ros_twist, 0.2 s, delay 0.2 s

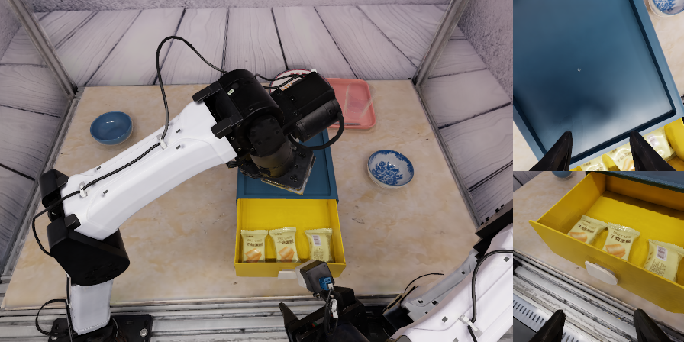R 9 -88 199, 72 36 -59, 42 -91 -3, 62. L 212 -67 260, 31 -22 -92, -44 -90 7, 53. Camera -117 -8 747, 57 -2 -82, -3 -100 0

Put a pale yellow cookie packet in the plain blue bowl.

right_twist: {linear: {x: -0.013, y: -0.009, z: 0.002}, angular: {x: 0.10, y: -0.22, z: 0.25}}
right_gripper: {position: 0.062}
left_twist: {linear: {x: -0.105, y: -0.016, z: -0.012}, angular: {x: -0.09, y: 0.09, z: 0.31}}
left_gripper: {position: 0.052}
